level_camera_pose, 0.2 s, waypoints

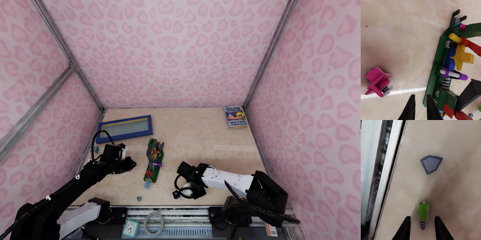R 53 851 220, -9 100 -3, -38 -1 92, 32. L -278 804 348, 37 84 39, 89 -45 10, 16. Camera 884, -1 77 64, 100 2 0
R513713305491600497462499592032 L430701337537584539589455510016

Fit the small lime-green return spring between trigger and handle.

R513715305492600497463500593033 L430701337538584540589455510015
